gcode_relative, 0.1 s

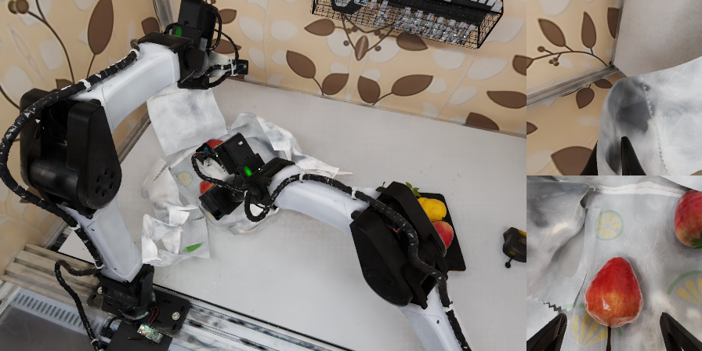R 277 236 46, 23 59 -77, 92 -38 -2, 85. L 471 358 238, 68 41 -61, -62 -14 -78, 12. Camera -117 3 710, 57 18 -80, 30 -95 0

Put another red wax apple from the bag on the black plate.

T1 G91 G1 X1.7 Y4.5 Z-5.9 A0.0 B0.0 C0.0 S85.7
T2 G91 G1 X0.0 Y0.0 Z0.0 A0.0 B0.0 C0.0 S0.0
